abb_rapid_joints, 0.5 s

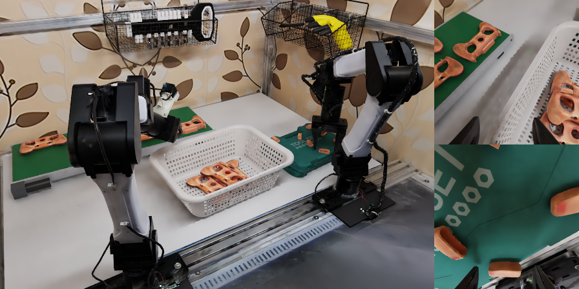R joints -22 72 45 -72 -3 24, 142 -350 75, -11 11 -99, -71 -70 0, 53. L joints -26 78 50 -12 22 21, 323 85 169, 48 -65 -60, -82 -57 -3, 50. Camera -474 383 634, 74 -42 -52, -49 -87 -1
T_ROB_R: MoveAbsJ [-22.2,72.1,45.4,-71.8,-2.7,23.6], vmax, fine, tool0;
T_ROB_R: g_MoveTo 52.9;
T_ROB_L: MoveAbsJ [-25.6,78.3,49.5,-12.5,22.3,20.5], vmax, fine, tool0;
T_ROB_L: g_MoveTo 49.9;

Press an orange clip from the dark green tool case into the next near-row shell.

T_ROB_R: g_MoveTo 52.6;
T_ROB_L: MoveAbsJ [-18.6,84.9,51.6,0.1,15.4,12.9], vmax, fine, tool0;
T_ROB_L: g_MoveTo 56.1;
